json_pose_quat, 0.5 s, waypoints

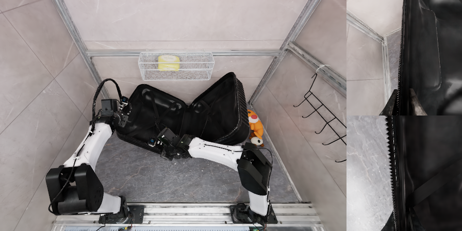R 283 121 101, 31 44 -84, 93 -31 18, 14. L 434 365 218, 71 19 -68, -15 -90 -40, 17. Camera -48 63 802, 64 0 -77, 0 -100 0
{"right": {"position": [0.283, 0.121, 0.101], "rotation": [0.082, -0.765, -0.580, -0.267], "gripper": 0.014}, "left": {"position": [0.434, 0.365, 0.218], "rotation": [0.163, -0.905, 0.150, -0.363], "gripper": 0.017}}

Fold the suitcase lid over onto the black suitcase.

{"right": {"position": [0.221, 0.131, 0.100], "rotation": [0.088, -0.754, -0.606, -0.239]}, "left": {"position": [0.367, 0.395, 0.217], "rotation": [0.184, -0.911, 0.131, -0.344], "gripper": 0.000}}
